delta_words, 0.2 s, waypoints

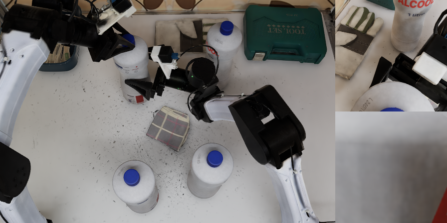R -92 703 438, -96 -13 23, 23 0 97, 90. L -101 589 438, 72 64 28, 38 -2 -92, 30. Camera 854, -1 92 40, 100 1 0

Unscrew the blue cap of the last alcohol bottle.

R left 6 down 2 away 2 tipnear 1 L away 1 tipaway 0 close 16
